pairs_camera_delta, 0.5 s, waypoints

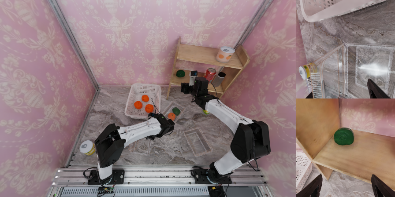R 280 -103 777, -5 -49 87, 100 -5 3, 81. L -42 210 690, -51 26 82, 82 44 37, 69. Camera 798, 0 -63 -77

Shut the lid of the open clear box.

R: position x=+0 y=+0 z=+0 rotation rx=+0.1 ry=+0.0 rz=+0.0 grip=+1 | L: position x=+43 y=+30 z=+25 rotation rx=-1.9 ry=+8.9 rz=-8.3 grip=+5
